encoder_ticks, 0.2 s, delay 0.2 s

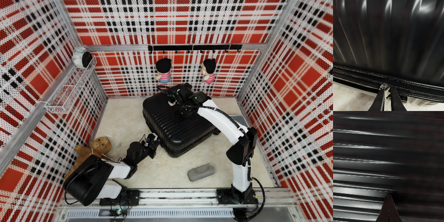R joints 41 114 119 -72 2 1, 358 -12 231, 31 23 -92, 61 -79 1, 0. L joints -28 78 7 54 14 6, 273 109 108, 70 -65 -29, -69 -73 -1, 8. Camera -121 55 878, 64 0 -77, -1 -100 -1
2510,3346,3404,1227,2066,2058,0,1727,2941,2131,2663,2208,2112,8

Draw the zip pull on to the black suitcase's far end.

2507,3362,3382,1194,2056,2054,0,1857,3077,2151,2821,2359,2135,0
